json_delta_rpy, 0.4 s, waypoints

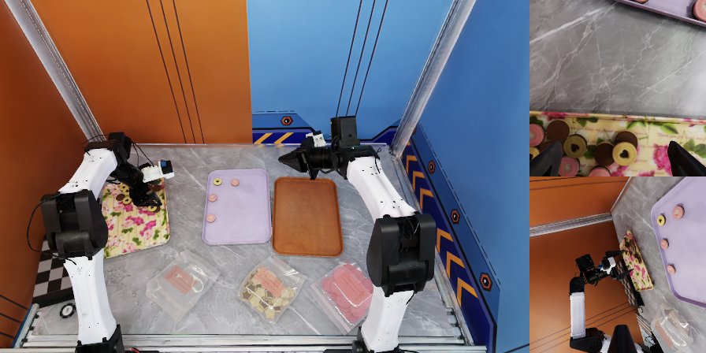R 457 -114 259, 32 87 -38, -23 -32 -92, 0. L 479 295 81, 16 -36 -92, -95 -31 -4, 88. Camera -128 -62 881, 64 0 -77, 0 -100 -1

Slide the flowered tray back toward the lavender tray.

{"right": {"rotation": {"roll": 0.0, "pitch": 0.0, "yaw": 0.1}}, "left": {"position": {"x": -6.6, "y": 1.5, "z": -22.8}, "rotation": {"roll": 0.8, "pitch": 3.7, "yaw": -1.0}}}
